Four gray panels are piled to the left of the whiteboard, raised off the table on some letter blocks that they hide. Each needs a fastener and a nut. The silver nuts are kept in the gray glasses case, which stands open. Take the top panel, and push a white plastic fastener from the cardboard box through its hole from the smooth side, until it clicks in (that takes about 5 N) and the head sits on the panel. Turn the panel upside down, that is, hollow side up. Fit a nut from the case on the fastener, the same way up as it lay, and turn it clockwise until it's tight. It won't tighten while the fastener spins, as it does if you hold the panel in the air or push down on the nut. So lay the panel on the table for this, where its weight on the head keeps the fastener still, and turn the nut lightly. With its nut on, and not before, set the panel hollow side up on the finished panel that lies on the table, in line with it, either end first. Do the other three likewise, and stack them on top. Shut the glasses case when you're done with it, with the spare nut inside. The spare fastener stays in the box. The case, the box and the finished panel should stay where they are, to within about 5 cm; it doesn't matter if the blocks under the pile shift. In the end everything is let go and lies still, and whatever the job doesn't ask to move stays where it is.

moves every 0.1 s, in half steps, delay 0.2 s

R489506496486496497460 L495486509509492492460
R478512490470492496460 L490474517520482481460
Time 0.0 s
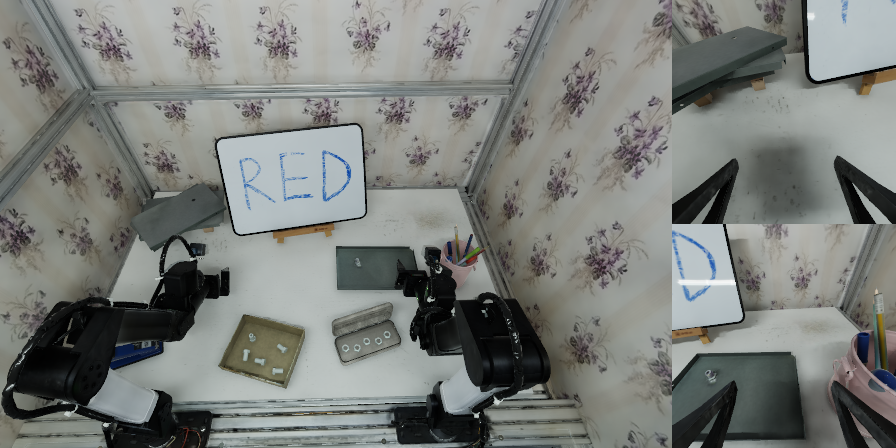C549 R552694380496524597600505503093 L411703378496549587600508500092

R460500487464482492460 L485466522527474471478
R444490487462474488473 L481464521531470465500
R430498480459466481483 L477464518531466461500
R423506472456460478500 L477464518532466458500
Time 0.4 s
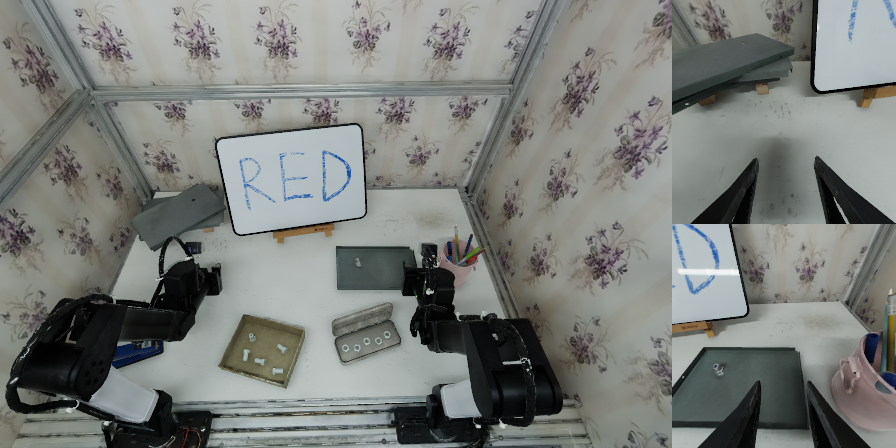C549 R548692379493533594600503506037 L410701380494544590600500507052

R419508463457458475500 L477464518534466457500
R420504460459458474500 L477466517534466457500
R419506454460458473500 L478466514534466457500
R422504451463460475500 L478466514534466457500
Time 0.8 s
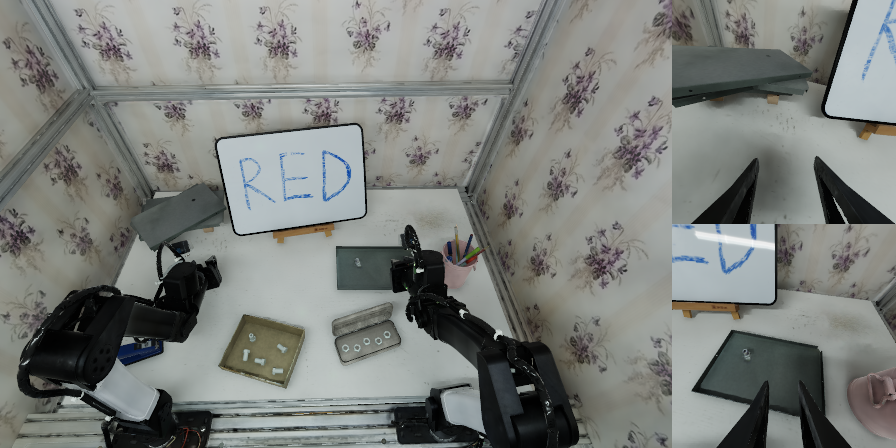C549 R536689377480549585597496525026 L407698382487535593596480521051

R423506446463460475500 L477466512536466456500
R424510444463462475500 L475468513536466456500
R425512443463462475500 L473466514536466456500
R429516441462462473500 L473464514538466456500
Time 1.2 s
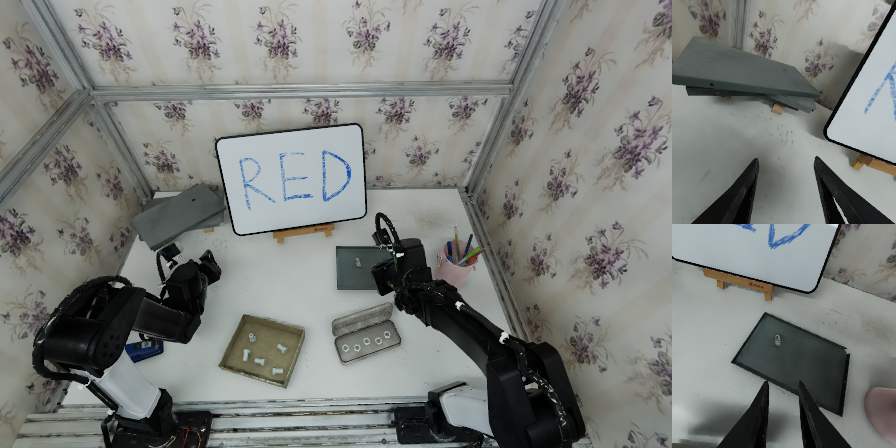C549 R523688371470564570588491546026 L404696384478526594586459531051

R430514439464462472500 L475462517539468455500
R432512438465462474500 L475462517540468457500
R458510453474474481500 L481468512530476470500
R460510452474476481500 L481470512530476470500
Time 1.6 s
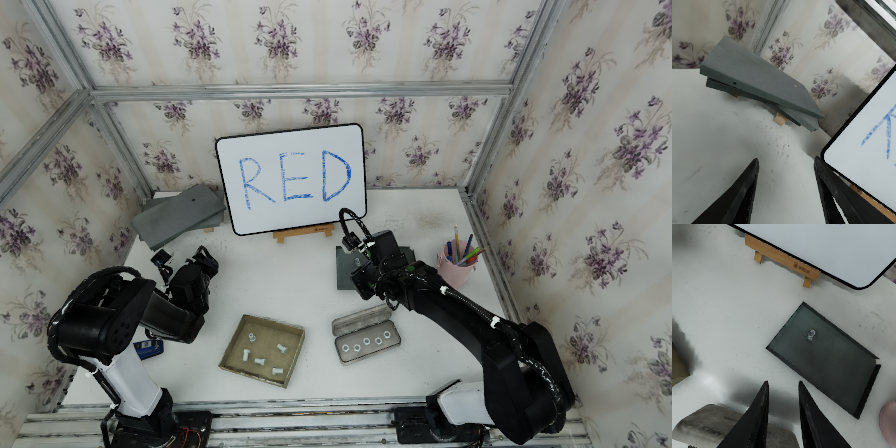C549 R509689363466578552575490565026 L401694385468519593570439537051

R452508444472472480500 L481474511532474467500
R457504455478476483500 L485480511526480474500
R453502451476474484500 L482482510527478471500
R453506442472472481500 L480480509530476470500
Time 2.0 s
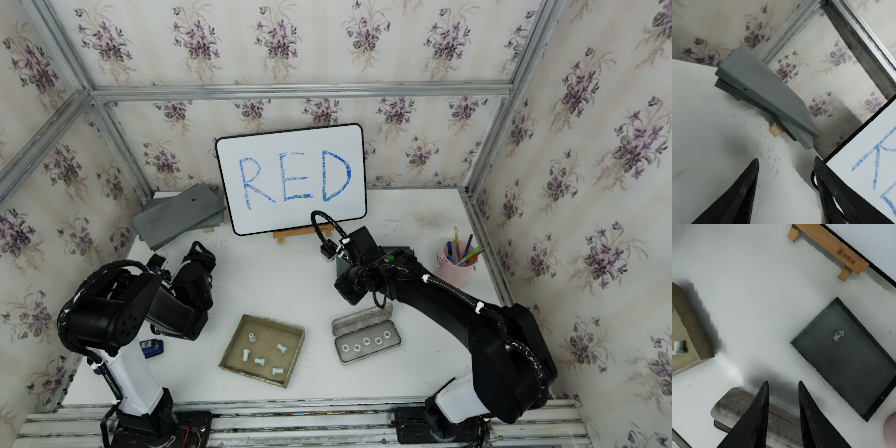C549 R501690357468587538565491576026 L399692387460513591556425535051

R461504454476476484500 L484482509526480474500
R454506444476472484500 L483486507528478473500
R455508436472472481500 L481486506530476470500
R463506449476476484500 L485488506526480474500
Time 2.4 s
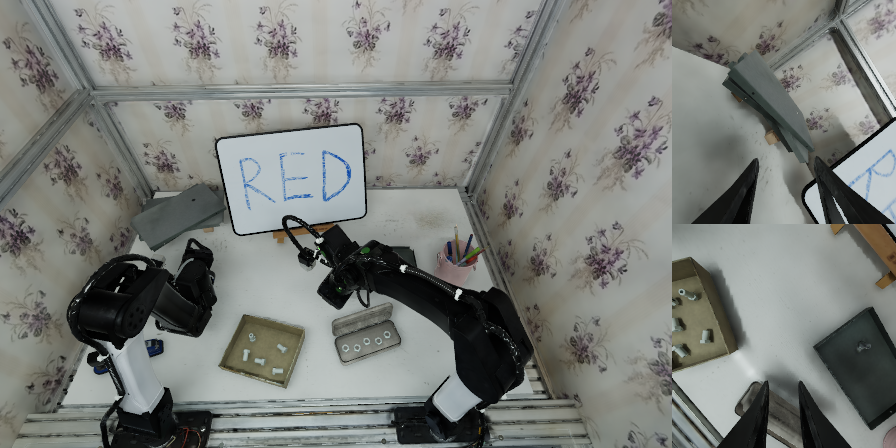C549 R493690352470592526555494583026 L397691388454510588545417532051

R456506438473474483500 L483490505528480473500
R459508430472472481500 L482490503529478472500
R467506442476476484500 L485494504525480476500
R464508431473472483500 L485494504526480474500
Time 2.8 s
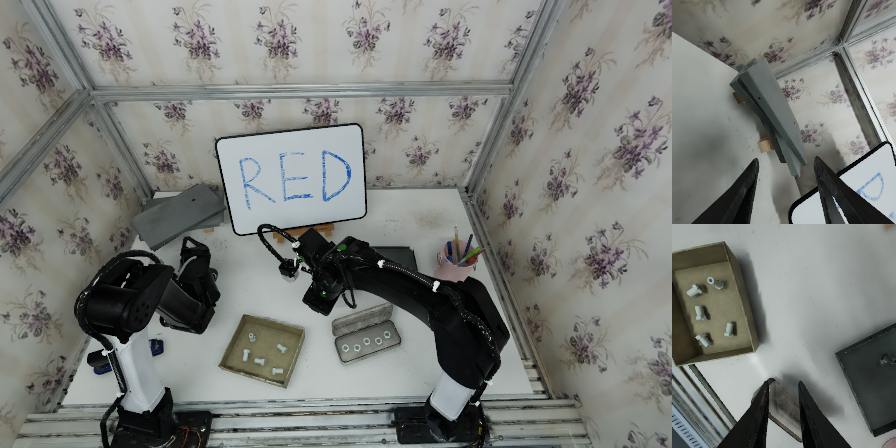C549 R485691344475596513542499591026 L394690389446506584529408525051

R466510425472472480500 L483492505529478472500
R471506436475476482500 L485494504527482476500
R468508426472472481500 L481502512526484474500
R473508418470470480500 L478506520528484473500
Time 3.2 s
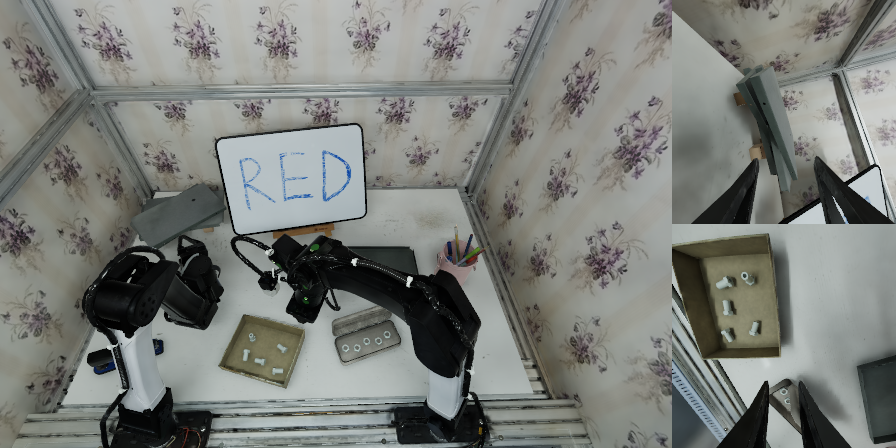C549 R477692337481598501530505595026 L392689390439503579516403516051

R476506428472474481500 L480506524525486476500
R474510420472472481500 L485504515517490484500
R478510418472472481500 L486502502511494489500
R477508421473472483500 L489500500507494495500
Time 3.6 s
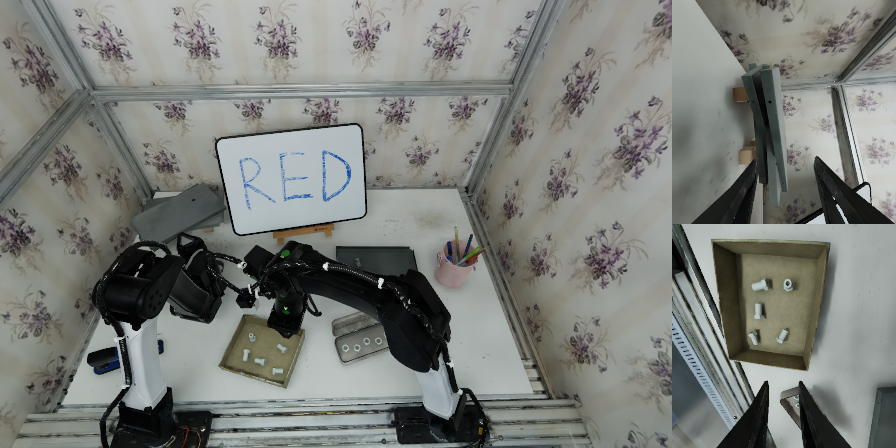C549 R469693328488599490517512598026 L391690393435502576504400505051

R484518433478476485500 L491500499505496496500
R492522447481482486500 L494500501
R498526460486486488500 L494500501
R497522468487490490500 L494500501
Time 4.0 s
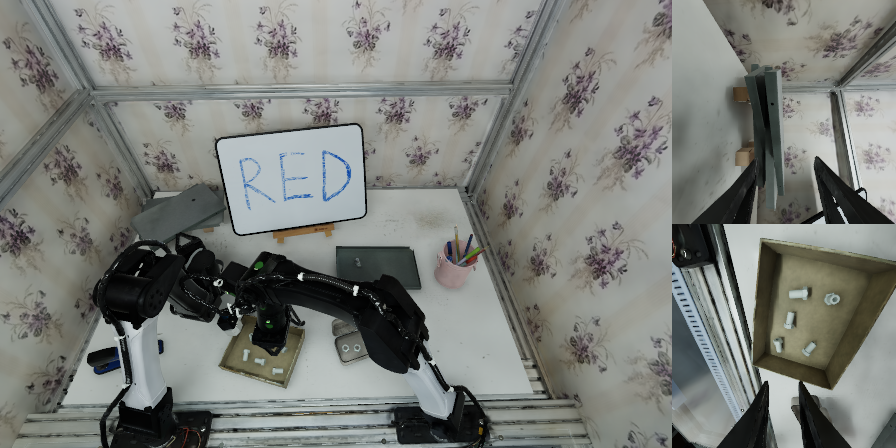C549 R463696319494598481505519598026 L390690393434501575501400503051

R496518471491490493500 L496500500
R496514476491492495500 L498502501
R494512476491492495500
R493514479491492495500
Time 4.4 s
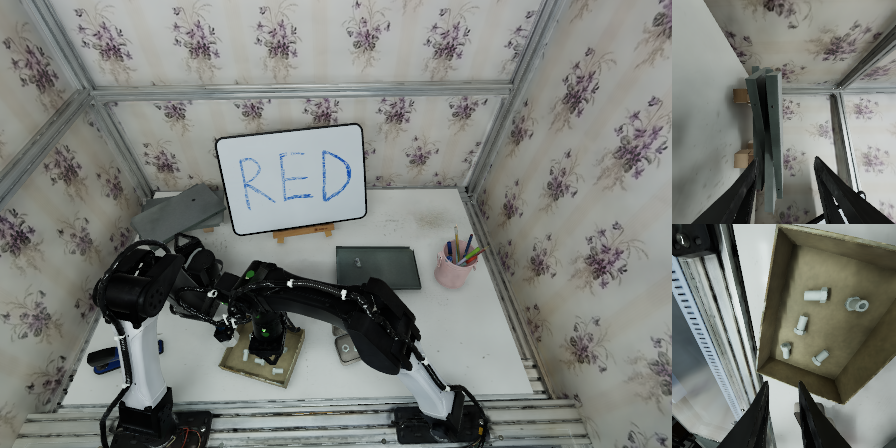C549 R462699316498598478501522598026 L389690393433501574500400502051

R491516478491492495500
R495514478492494497500
R497508482492494497500
R500504485492496497500
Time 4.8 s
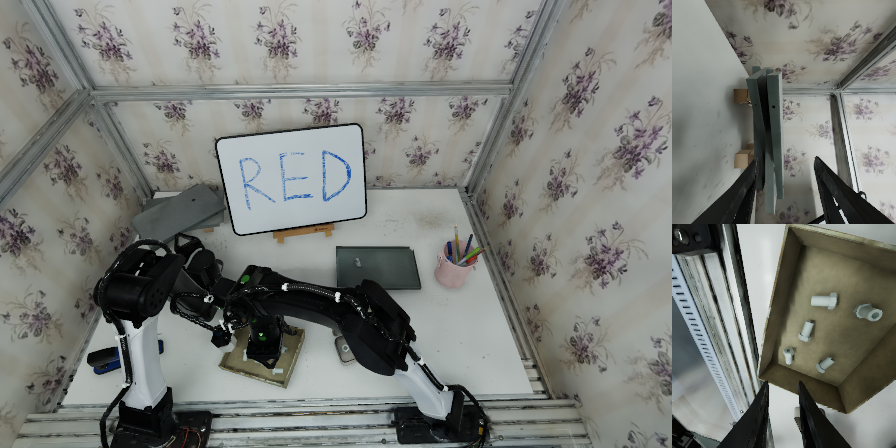C549 R461701314500597478499522597026 L389691393433501574500400502051

R503504486492496497500
R503502486492498497500
R503502486492498497500
R503502488494498496500
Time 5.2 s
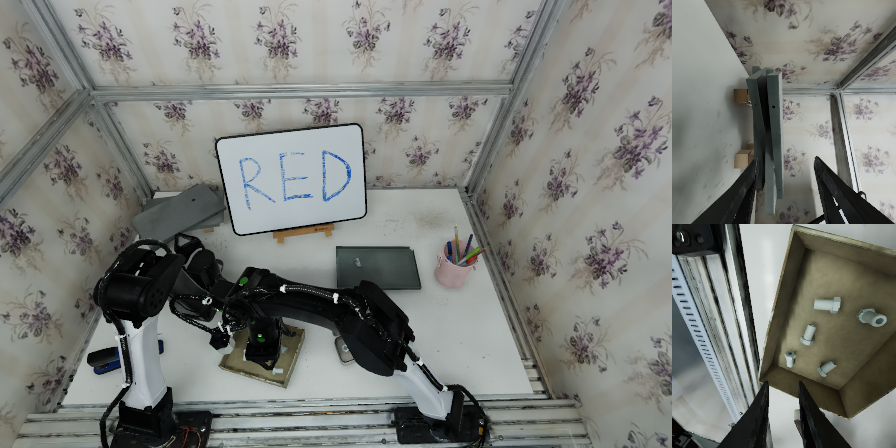C549 R460702314500597477498523597026 L389691393433501574500400502051

R504502489494498496500
R506500493
R507498495
R506498498
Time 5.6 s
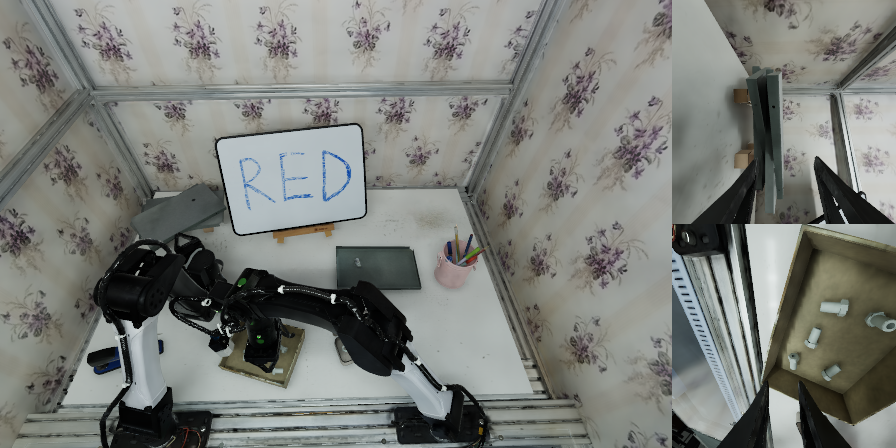C549 R460702312500597475497525597026 L389691393433501574500400502051

hold
hold
hold
hold
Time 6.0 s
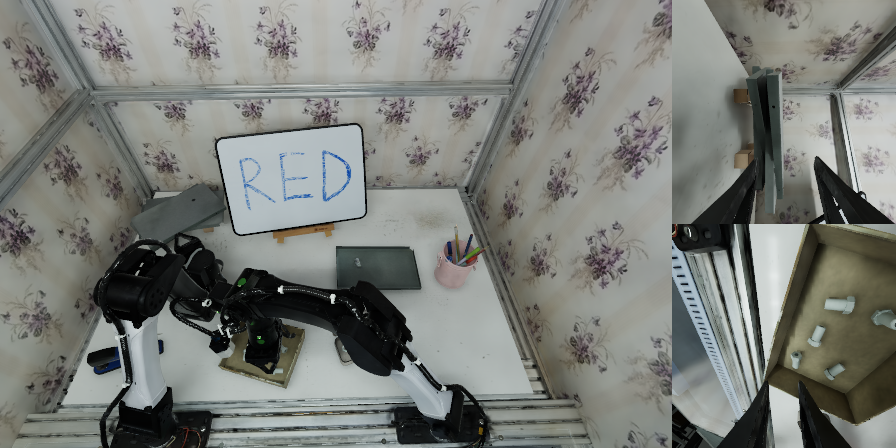C549 R460702312501596474497526596026 L389691393433501574500400502051

R491522508503502503500 L489506515498502501500
R484542513503502507500 L480512530498504501500
R482548514503502507500 L478516531
R489556511 L484518529496506502500
R492552506 L491514524496508502500
R495550504 L491510524496506502500
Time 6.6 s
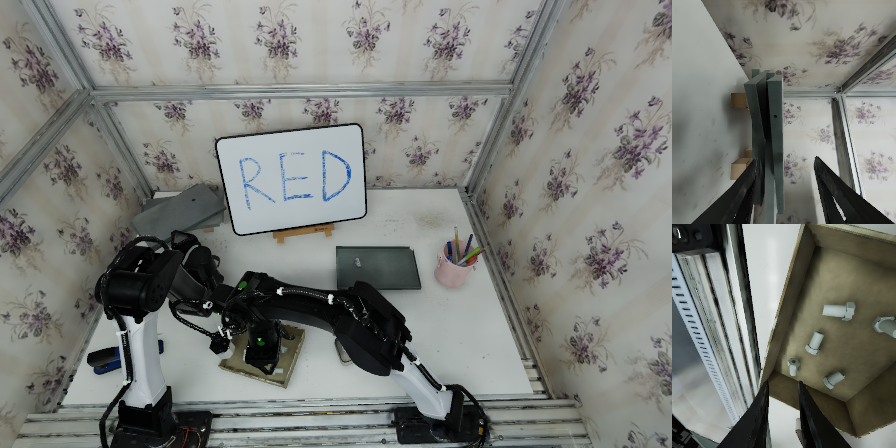C549 R459706312500597474496526597026 L385692396432501573500400501051

R495544504503500501500 L489508520496506502500
R495534504 L496508515496506502500
R499528503500502500500 L497510512494504502500
R503526503 L496508515494504502500
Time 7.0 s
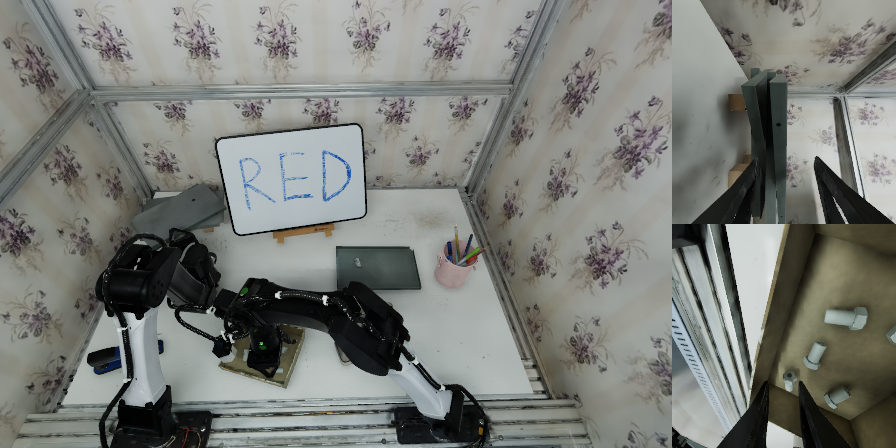C549 R459711312499597475496525597026 L383692399432501573499400500051

R507528501500502496500 L492506517
R509528501 L489508515494502502500
R509530501500502496500 L488510514494502502500
R509526501 L496514511493502503500
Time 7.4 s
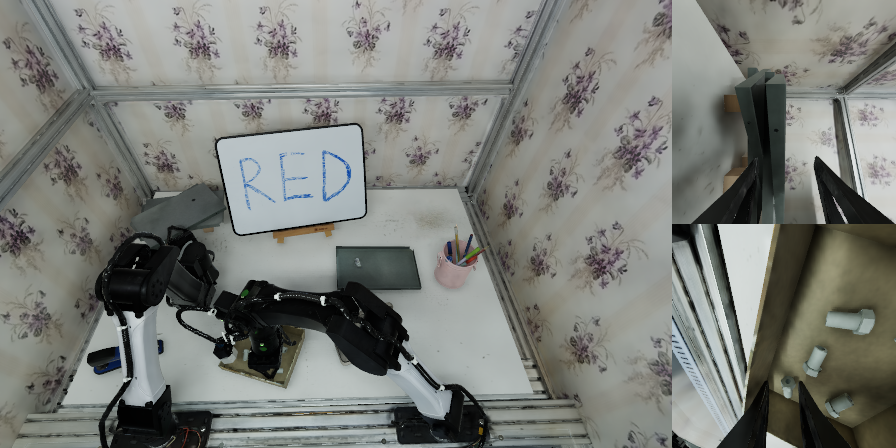C549 R459713312500597474496526597026 L381692400432500573499400499051

R505520502 L499512509492502501500
R503516503 L502512506492504501500
R502516506 L504510505492504501500
R503516503 L503510503494504502500
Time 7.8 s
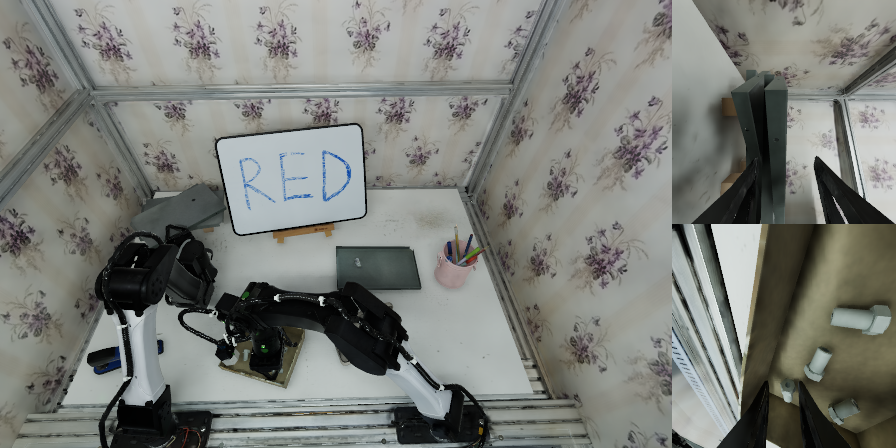C549 R460715312501597474497526597026 L380692401432500573499400499051

R503516503 L503508503494504502500
R503514503 L503506503
R502510504 L501506502
R502508504 L500506500
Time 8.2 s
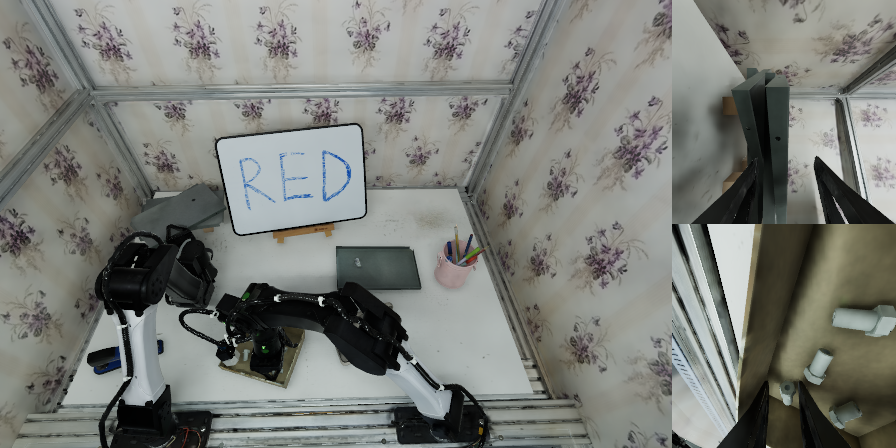C549 R460716312501597474497526597026 L380692402432500574500400500051

R501508502 L500504500
R501508502
R503506501
R503506501
